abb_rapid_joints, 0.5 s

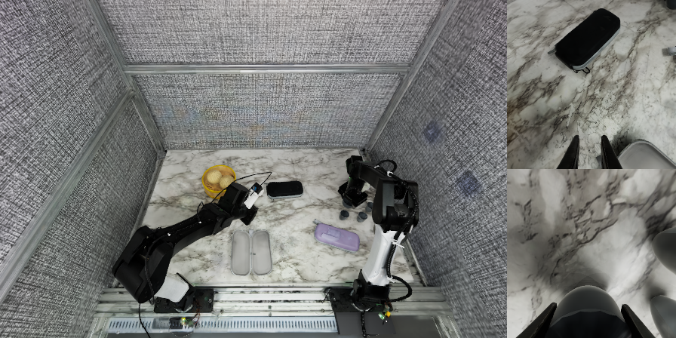R joints -8 121 87 -54 8 51, 390 -377 32, 0 -14 -99, -85 -52 8, 58. L joints -35 84 47 -8 7 7, 309 62 125, 50 -50 -71, -71 -70 0, 20. Camera -125 60 905, 63 0 -77, 0 -100 -1
T_ROB_R: MoveAbsJ [-7.7,121.3,86.8,-54.4,7.8,51.0], vmax, fine, tool0;
T_ROB_R: g_MoveTo 57.7;
T_ROB_L: MoveAbsJ [-35.2,84.2,47.1,-8.3,6.9,7.2], vmax, fine, tool0;
T_ROB_L: g_MoveTo 19.7;

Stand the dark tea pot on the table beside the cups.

T_ROB_R: MoveAbsJ [-7.7,122.1,86.9,-53.9,8.6,51.2], vmax, fine, tool0;
T_ROB_R: g_MoveTo 53.5;
T_ROB_L: g_MoveTo 19.8;
